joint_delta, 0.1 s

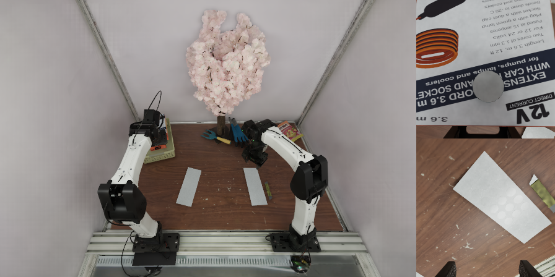R joints 26 112 105 -86 -1 68, 321 -148 151, -7 -2 -100, -67 -74 6, 59. L joints -2 93 91 -56 -9 -12, 409 325 238, 52 15 -84, 25 -97 -2, 39. Camera -120 59 887, 64 2 -77, 0 -100 -2

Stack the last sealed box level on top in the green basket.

R500500500500500500501 L546574574540536543497
